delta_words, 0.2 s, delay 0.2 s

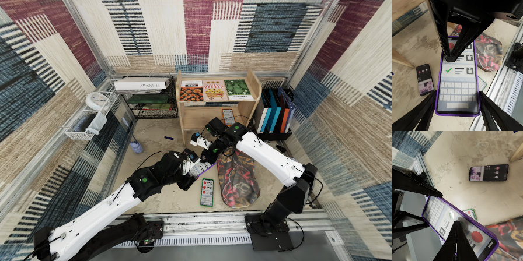R 22 574 277, -56 82 -12, 40 40 82, 0. L -30 585 223, 56 73 40, 59 -1 -81, 70. Camera 799, -1 78 63, 100 1 0

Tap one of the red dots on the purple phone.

R right 9 up 16 away 13 tipaway 1 cw 1 tipright 1 L right 2 up 1 away 1 tipaway 0 close 15
